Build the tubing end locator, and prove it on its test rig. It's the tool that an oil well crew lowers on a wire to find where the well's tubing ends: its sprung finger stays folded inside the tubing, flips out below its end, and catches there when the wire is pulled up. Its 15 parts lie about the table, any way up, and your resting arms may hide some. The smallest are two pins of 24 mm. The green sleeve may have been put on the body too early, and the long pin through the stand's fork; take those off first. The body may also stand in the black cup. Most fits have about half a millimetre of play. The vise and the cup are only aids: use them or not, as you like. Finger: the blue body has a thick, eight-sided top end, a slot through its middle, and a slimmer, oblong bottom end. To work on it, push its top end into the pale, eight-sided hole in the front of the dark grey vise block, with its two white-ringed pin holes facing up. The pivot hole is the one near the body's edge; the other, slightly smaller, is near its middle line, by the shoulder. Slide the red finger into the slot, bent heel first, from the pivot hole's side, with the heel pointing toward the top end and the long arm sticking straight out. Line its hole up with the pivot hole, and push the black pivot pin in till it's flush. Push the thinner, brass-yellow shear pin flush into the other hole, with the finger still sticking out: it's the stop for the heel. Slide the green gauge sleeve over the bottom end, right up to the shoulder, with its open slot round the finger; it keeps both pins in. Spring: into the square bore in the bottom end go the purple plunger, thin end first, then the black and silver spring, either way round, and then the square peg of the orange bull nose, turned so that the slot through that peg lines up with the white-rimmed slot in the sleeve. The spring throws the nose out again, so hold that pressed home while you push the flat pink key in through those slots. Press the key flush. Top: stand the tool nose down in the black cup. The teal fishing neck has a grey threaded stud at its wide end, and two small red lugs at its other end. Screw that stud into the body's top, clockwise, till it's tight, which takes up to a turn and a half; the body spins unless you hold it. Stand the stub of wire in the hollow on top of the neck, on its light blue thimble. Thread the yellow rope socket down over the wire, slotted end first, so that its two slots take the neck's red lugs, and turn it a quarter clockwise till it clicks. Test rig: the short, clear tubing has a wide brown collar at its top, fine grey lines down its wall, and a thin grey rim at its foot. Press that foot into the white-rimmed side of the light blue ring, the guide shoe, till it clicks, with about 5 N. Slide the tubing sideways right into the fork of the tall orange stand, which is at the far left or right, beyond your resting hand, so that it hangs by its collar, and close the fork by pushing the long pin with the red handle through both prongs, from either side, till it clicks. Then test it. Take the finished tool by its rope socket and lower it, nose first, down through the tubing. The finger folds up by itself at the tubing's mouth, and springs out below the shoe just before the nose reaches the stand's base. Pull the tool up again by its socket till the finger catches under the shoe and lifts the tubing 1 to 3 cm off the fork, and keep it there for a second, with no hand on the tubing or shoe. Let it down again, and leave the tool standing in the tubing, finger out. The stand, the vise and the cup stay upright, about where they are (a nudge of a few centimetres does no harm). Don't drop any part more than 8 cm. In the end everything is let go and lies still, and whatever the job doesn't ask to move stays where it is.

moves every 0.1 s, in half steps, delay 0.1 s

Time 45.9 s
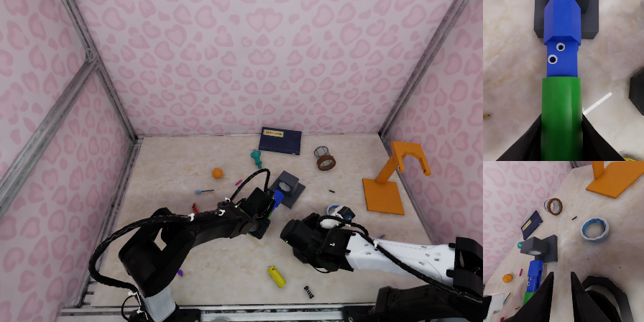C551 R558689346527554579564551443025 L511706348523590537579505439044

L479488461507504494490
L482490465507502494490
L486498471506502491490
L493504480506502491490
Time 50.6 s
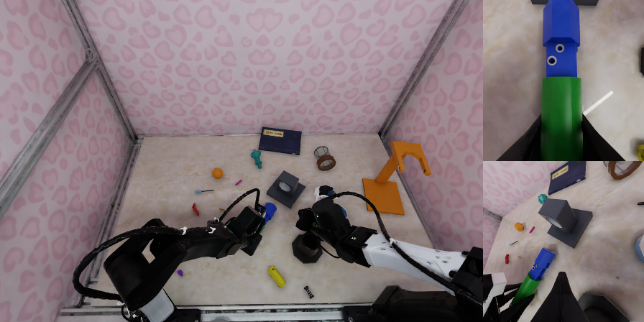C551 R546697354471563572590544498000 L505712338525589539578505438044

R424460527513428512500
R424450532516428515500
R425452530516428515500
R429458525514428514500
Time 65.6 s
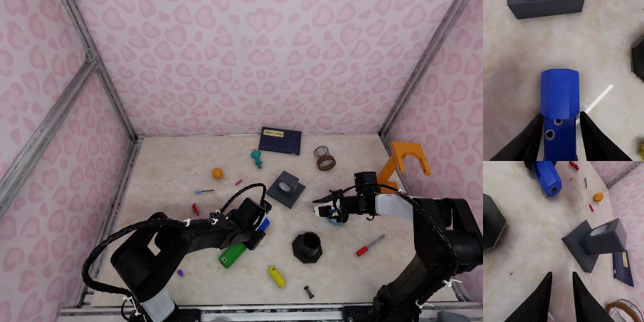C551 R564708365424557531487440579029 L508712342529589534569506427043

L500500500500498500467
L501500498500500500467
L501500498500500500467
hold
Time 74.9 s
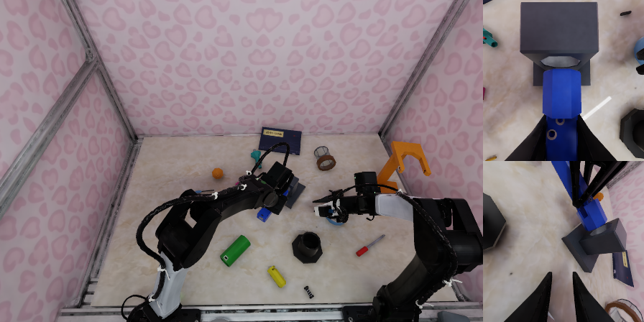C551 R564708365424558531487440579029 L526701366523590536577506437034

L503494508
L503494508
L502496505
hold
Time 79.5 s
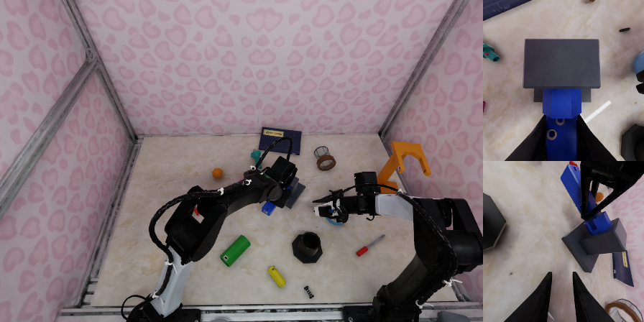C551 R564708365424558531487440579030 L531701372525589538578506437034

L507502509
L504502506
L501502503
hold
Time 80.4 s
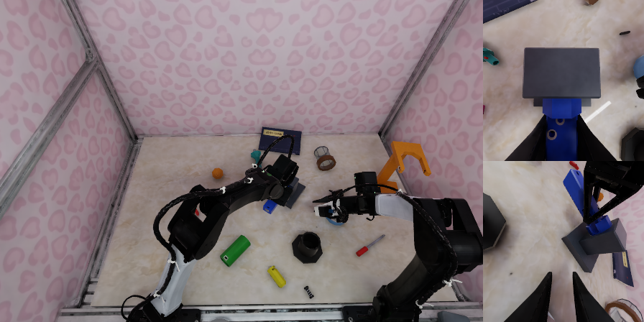C551 R564708365424558531487440579030 L532701373524589538578506437034

L499502502500500500514
L500502500500500500514
L500502500500500500512
hold
hold
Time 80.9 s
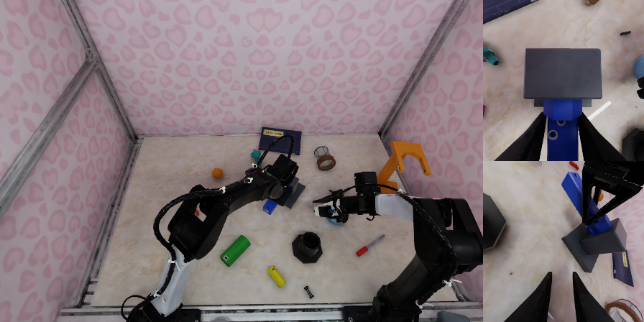C551 R564708365424558531487440579030 L532701374524589538578506437046

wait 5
L499478497
L498456495
L496432494
L494416493
L474422489497490501500
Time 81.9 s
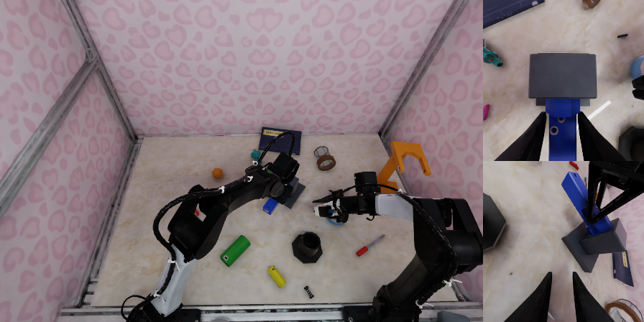C551 R564708365424558531487440579030 L532697374524589538578506437046

L452432485494482500500
L433444484492474499500
L424454486490468498500
L410468483486462498500
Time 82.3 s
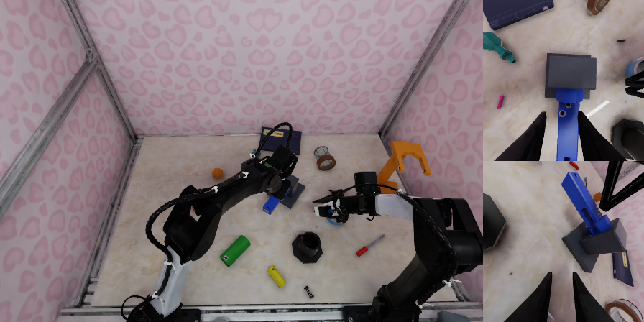C551 R564708365424558531487440579030 L528691374521590537581505442046

L400484475483458500500
L415490474485464500500
L414488474485462500500
L413486475483460500500
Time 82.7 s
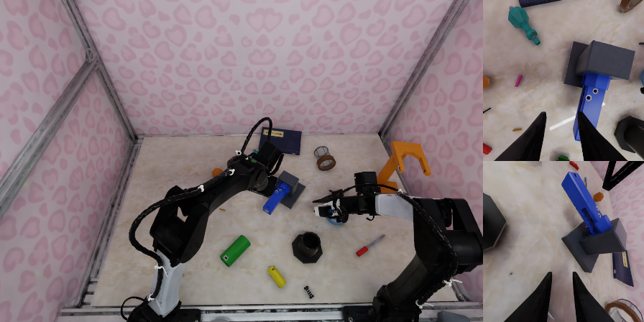C551 R564708365424558531487440579030 L516690373515593534590502457046

L422488475486464498500
L414490474485462500500
L411496470483460500500
L422496468485464500500
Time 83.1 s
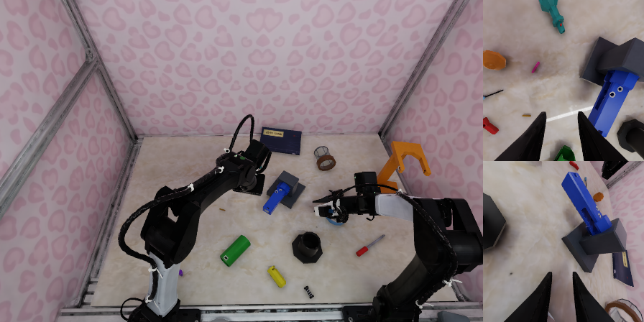C551 R564708365424558531487440579030 L505690372509595531596499473046

L415498470485462500479
L414502467483460500479
L424500469485466500488
L420504470483464500500
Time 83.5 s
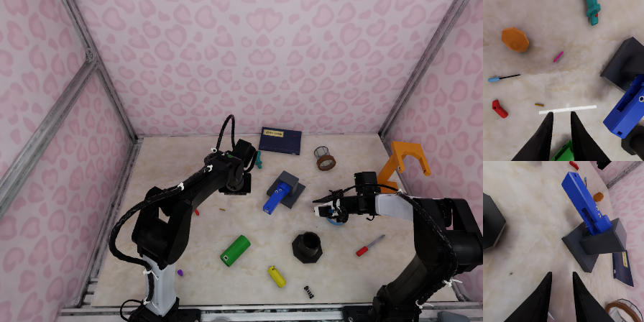C551 R564708365424558531487440579030 L494691371504597525600499491026

L417510466483462500500
L426508464483466500500
L423512462483464500500
L423514462484462498500
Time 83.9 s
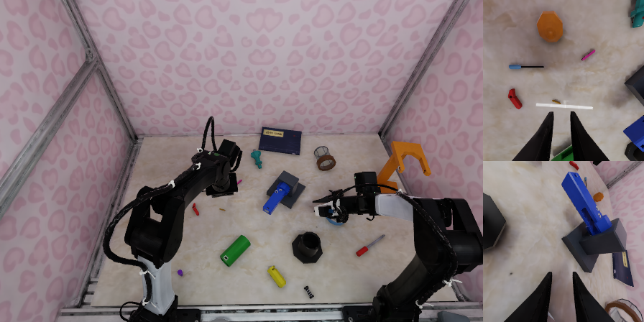C551 R564708365424558531487440579030 L482694370499598520600499508025

L431514463484466498500
L426516464484464498500
L434514465484466498500
L436520461482468497500
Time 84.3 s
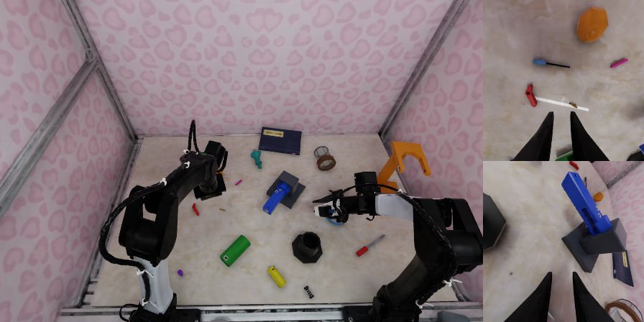C551 R564708365424558531487440579030 L471697370496599514597500525025

L459512464484476496500
L466514462484480496500
L473514461484482496500
L471518460484482498500
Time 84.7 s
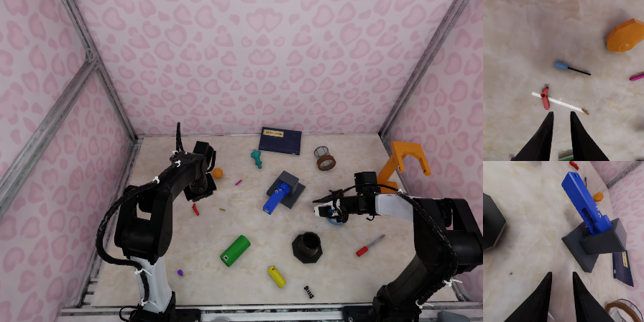C551 R564708365424558531487440579030 L464699369495599511593500536025

L470518462484482498500
L476518462484484498500
L481518462484486498500
L483520463484488498500
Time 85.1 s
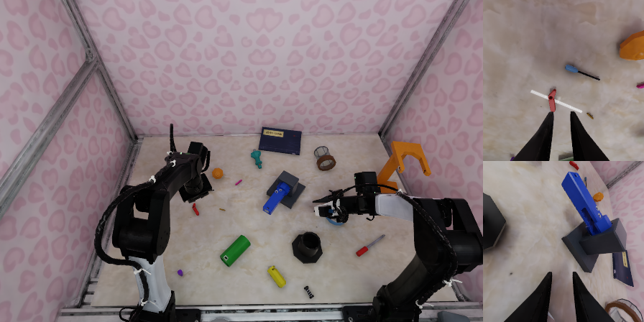C551 R564708365424558531487440579030 L460699369495599510591500542025

L482522460484488498500
L482524460481488499500
L488522461483490500500
L494520463484492498500
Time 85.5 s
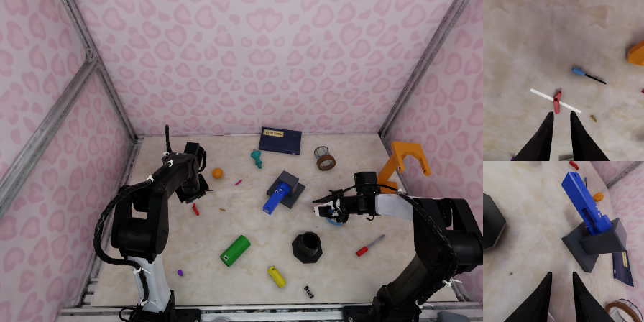C551 R564708365424558531487440579030 L457700369495600508589501545025

L497516464486494498500
L497514464486494498500
L497514464486494498500
L497516464486494498500
L498514467487494499500
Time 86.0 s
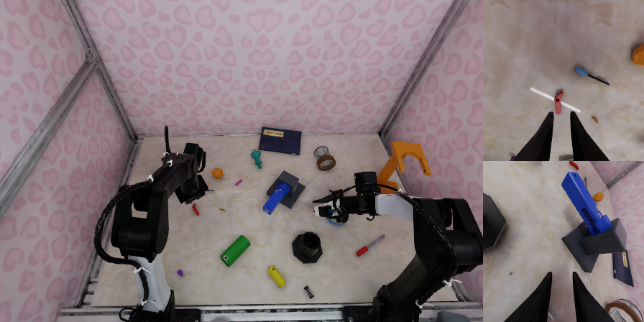C551 R564708365424558531487440579030 L457701368495600507589501547025

L499508476490496498500
L501502487
L502500496
hold
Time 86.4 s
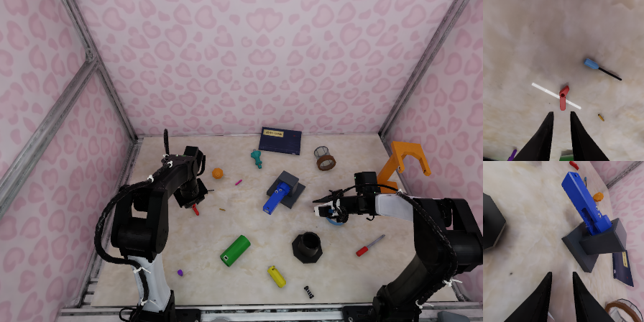C551 R564708365424558531487440579030 L457703365495600502588503548025

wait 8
L499516502
L499530502
L499542502
L499538502
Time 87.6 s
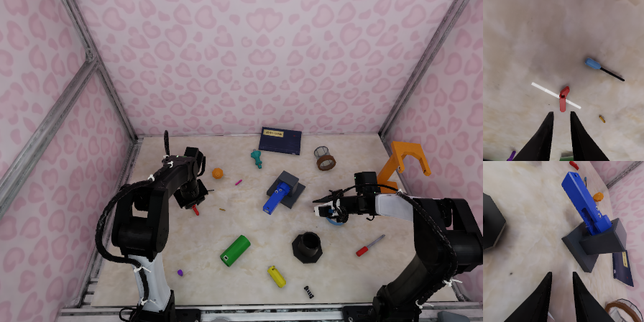C551 R564708365424558531487440579030 L457705364496600501587503548025

L498532504
L499524508
L500524506
L498520504
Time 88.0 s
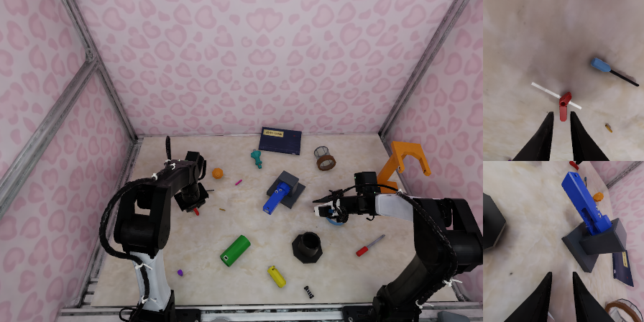C551 R564708365424558531487440579030 L457709364496600500587504548025

L499520502
L499518502
L499522502
L497522501
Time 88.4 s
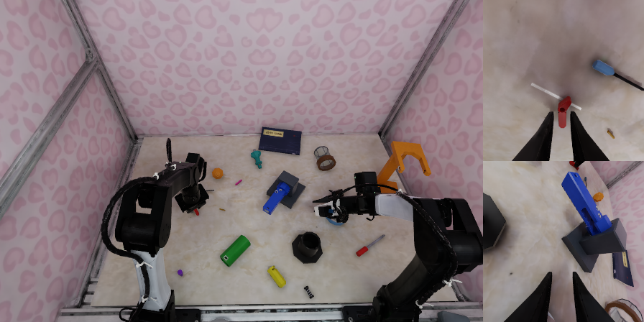C551 R564708365424558531487440579030 L457711365496600501587503549025

L498518499
L498512499
L499508502
L498506499
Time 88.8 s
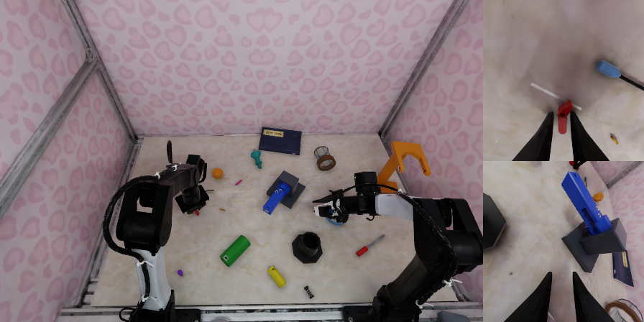C551 R564708365424558531487440579030 L457713365496600501587503549025

L498506499
L498506499
L498506499
L498506499
L498506499
L498506499
L498506499
L498506499
L498506499
L498506499500502500475
L498506499500502500475
L501506498500502500490
L501506498500502500490
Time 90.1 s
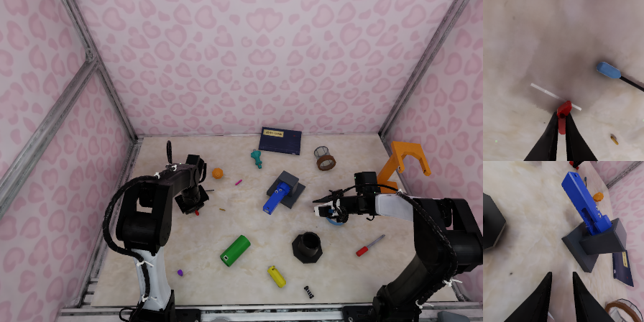C551 R564708365424558531487440579030 L457713365496600501587503549012

L501506498500502500490
L501506498
L501506498
L501506498
L501506498
L501506498
L501506498
L501506498
L501506498
L501506498
L501506498
L501506498
L501506498
L501506498
R488476487485504509495 L503482497501506498490
R476452473472508517495 L503458497503508499490
R468428463459512522500 L510454497509516495490
R458412459455514527500 L515450500514522493490
R453410455449514531500 L519450501519526490490
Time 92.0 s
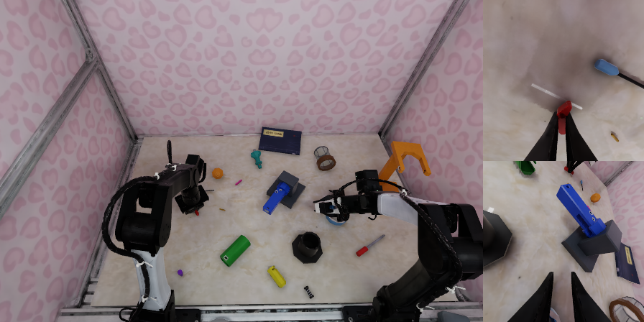C551 R562703363424557529494448585026 L457712364497600501589502546012

R454416449444516531500 L523454507522530489490
R455416447440516532500 L528456511526536489490
R455414447440516532500 L531454515531540487490
R456410450441514534500 L534448516536544486490
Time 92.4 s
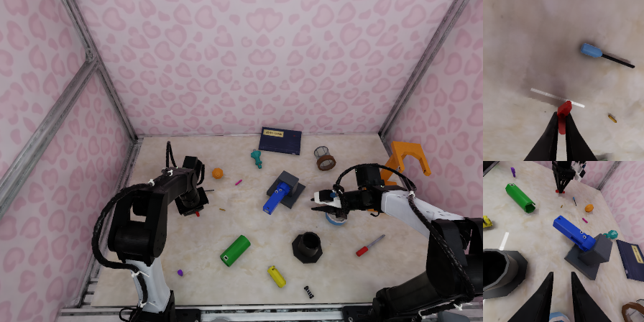C551 R556691356419554524507468595026 L458710362502600507594496534012

R456412450441514534500 L537444520538548485490
R456410450441514534500 L541440521542550487490
R454408449442514532500 L541440521544550488490
R455406451442514532500 L542436519546550488490
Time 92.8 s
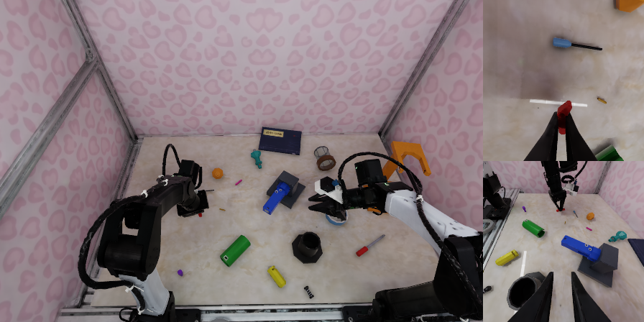C551 R550679350414548519518494598026 L461707360510598519598487513012

R457404452442514532500 L543432522546550488490
R458404455442516532500 L545428523548552489490
R458404455442514532500 L547426521549552490490
R457402457443514533500 L547426517551552492490
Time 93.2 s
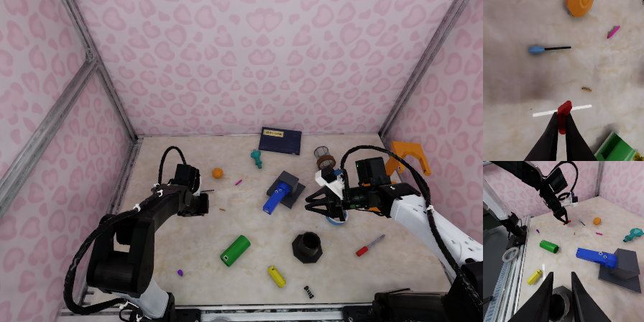C551 R544666343410541516526522594026 L464702359520593530598482489012

R457402461446514532500 L547422517552550493490
R459402464446514532500 L549418518554550494490
R459404464447514530500 L552416517554550494490
R460408465447514530500 L555414514556550495490
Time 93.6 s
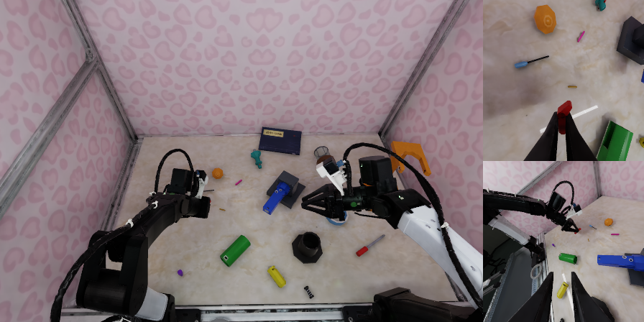C551 R539654337407533515529546584026 L467698358528588539594484469012

R460410465447516530500 L554412511556550495490
R463412470449518529500 L555410509558550495490
R464414477450520527500 L555406509558548495490
R476438495464518520500 L555404507560548496490
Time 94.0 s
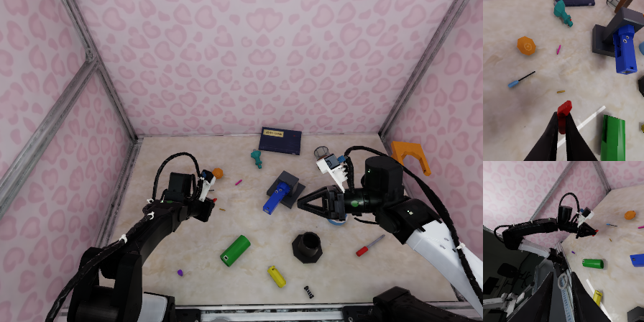C551 R531639328403522513525572564026 L472692357540578548583492445012

R486462507480514513500 L556402505562548497490
R495480517493512508500 L555402503562546495490
R497486514500508504500 L554400500564546496490
R495488511505504504500 L555398498564544496490
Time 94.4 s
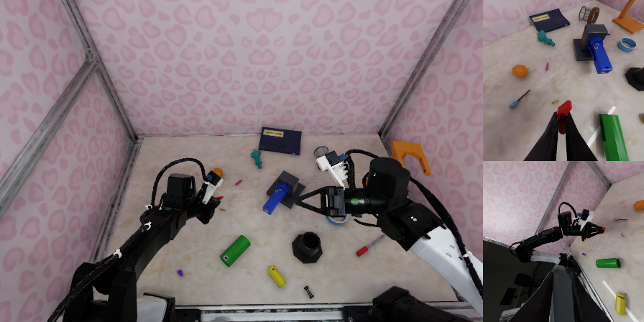C551 R530634327403519515524582551026 L477685356550568554571504430011

R494488509507504503500 L555396498565544498490
R495490507507502503500 L553398498564540498490
R498494506506502502500 L547404495559536498490
R498498504 L541412495554532496490
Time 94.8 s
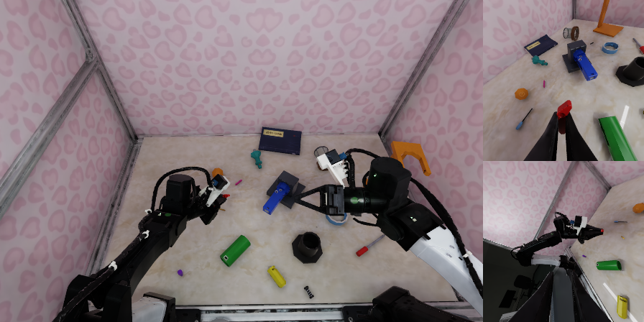C551 R529633327403517517524582552026 L482678356559556558558521421011

L533422498545524497490
L529428499541522495490
L529430499538520496490
L528430496536518495490
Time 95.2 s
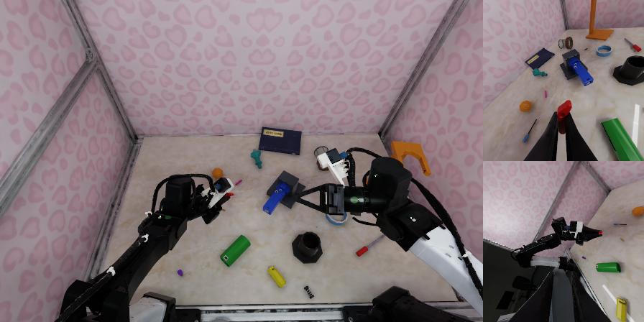C551 R529632328403517518524581553026 L485674355563550559551530419011

L528428496536518495490
L528428496537518494490
L526430495537518494490
L524436495533516494490
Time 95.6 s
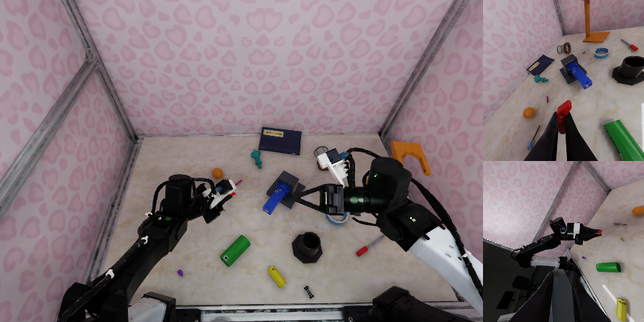C551 R529632328403517518524581553026 L487672355567546559546537419011

L520438498528514494490
L518440499526510493490
L516444498524510495490
L515444500522508494490
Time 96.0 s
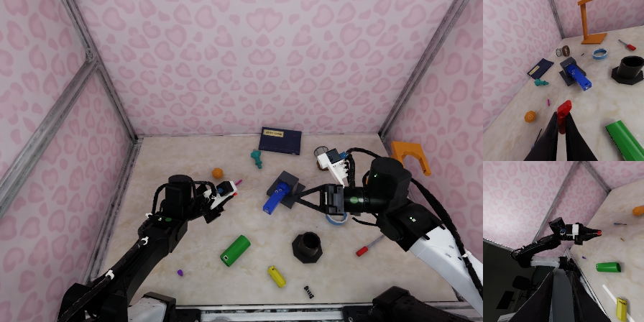C551 R529632328403517518524581553026 L487671355568544559544540420011

L515446500522508494490
L513450501519506495490
L510462502515504495490
L505476504508502497490
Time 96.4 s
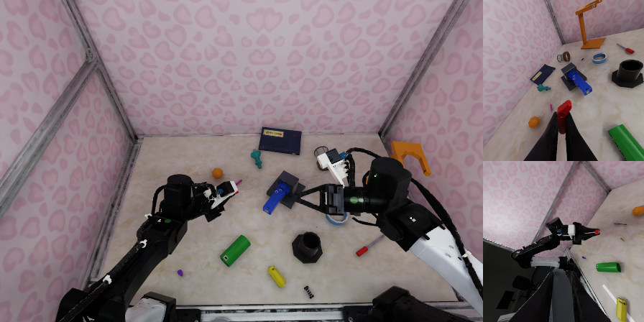C551 R529633328403517518524581553026 L489666354571538560542545421011

L502484505
L500490504
L500492504
L498496504
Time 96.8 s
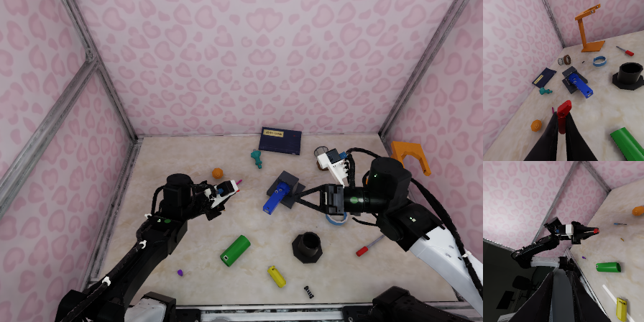C551 R529633328403517518524581553026 L490664355572536560542547422011

hold
hold
L509486495513508501490
L520470489527516502490
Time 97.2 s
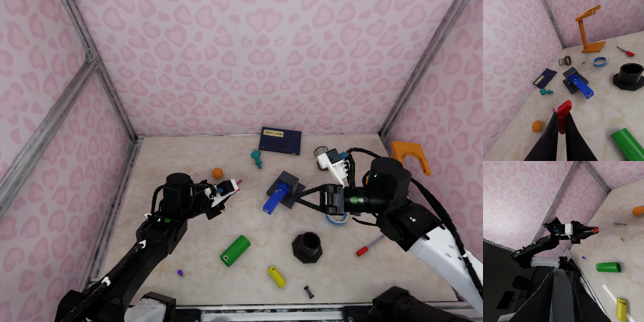C551 R529633328403517518524581553026 L490664355572535560542547422011

L528456483540522503490
L533448477548526504490
L533446477552526504490
L531450476552526504490
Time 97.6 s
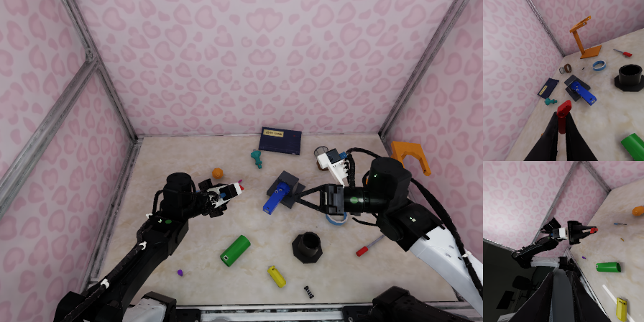C551 R529633328403517518524581553026 L493658354577526558533561428011

L532452474554524505490
L530456473553522507490
L531456472554522505490
L528458473552520504490
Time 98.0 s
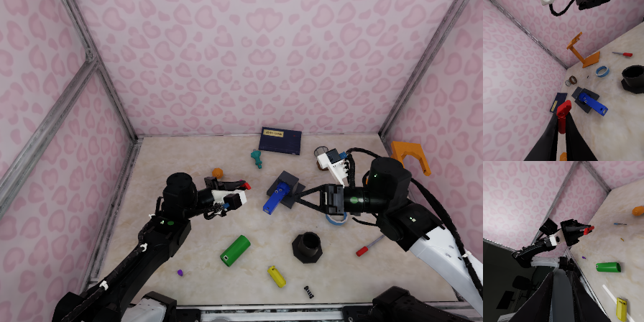C551 R529633328403517518524581553026 L499649351584513553524579443011

L528460475552520504490
L526462474552518504490
L525466476553518502490
L527466476553516502490
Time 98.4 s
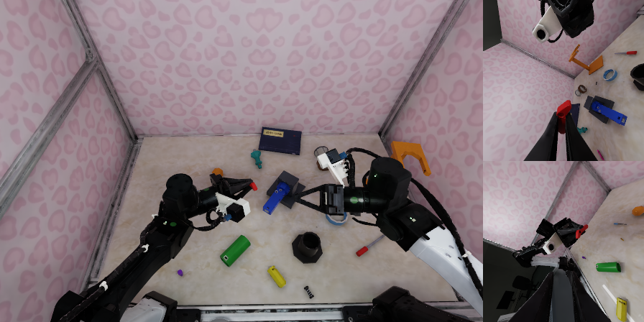C551 R529633328403517518524581553026 L503642348589501545518592464011

L526470478553516502490
L526470478553514502490
L524470479554514500490
L524468479554512500490
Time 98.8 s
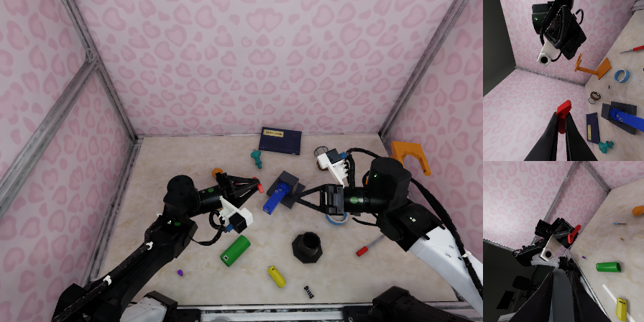C551 R529633328403517518524581553026 L507636344593490534515598488011

L522468479555512498490
L520470478555510498490
L519474480555510498490
L519476480553510498490
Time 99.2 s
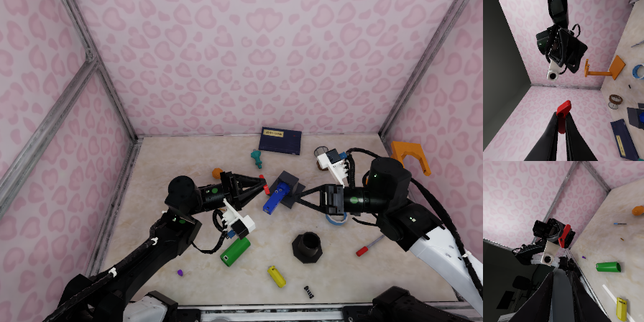C551 R529633328403517518524582553026 L511630340595481523516598515011

L519478480553508498490
L518482477553508498490
L518486477551508497490
L518492477551506497490
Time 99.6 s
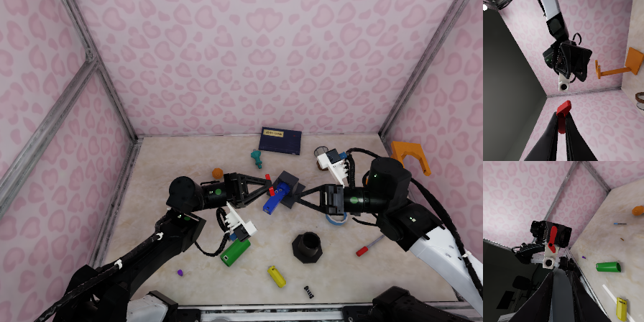C551 R529633328403517518524582553026 L514624336596474510520589541011

L526516474538504498490
L530536473522502498490
L527546481509498499490
L522560494497494501490
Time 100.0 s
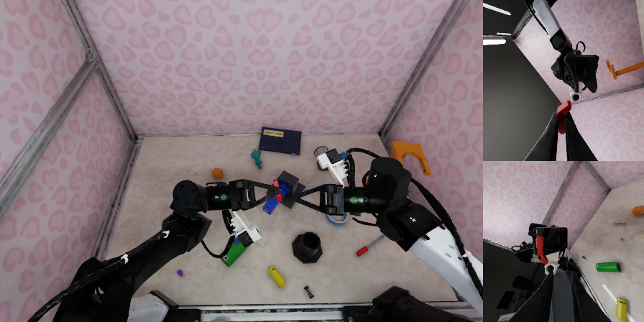C551 R529633328403517518524582553026 L517622329595470498525576559011

L517560505492490503490
L516556509490490503490
L515550510488488504490
L514548512486488503490
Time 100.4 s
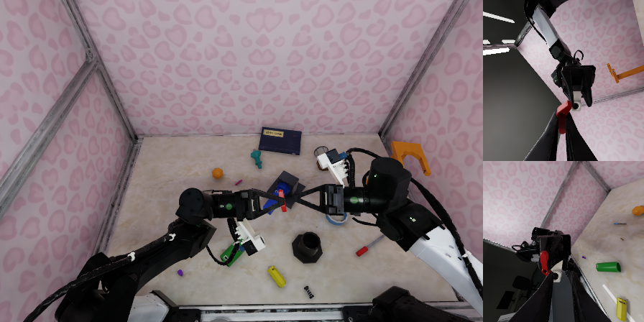C551 R529633328403517518524582553026 L520627326595470495527574562011

L512548513485488505490
L511550515485490505490
L511550515485490505490
L511550515485490505490
